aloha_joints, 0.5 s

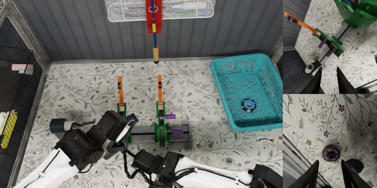R joints 61 99 64 -48 1 -1, 147 -19 58, 4 9 -100, 89 -45 0, 54. L joints -42 76 70 -59 -21 17, 266 150 212, 52 1 -85, -69 -58 -43, 33. Camera -16 -7 924, 53 7 -85, 2 -100 -7
[-0.725, 1.332, 1.216, -1.036, -0.362, 0.302, 0.37, 1.070, 1.729, 1.108, -0.840, 0.017, -0.009, 0.59]

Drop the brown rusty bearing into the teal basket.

[-0.725, 1.332, 1.216, -1.036, -0.362, 0.302, 0.37, 1.067, 1.725, 1.122, -0.875, 0.018, -0.001, 0.46]
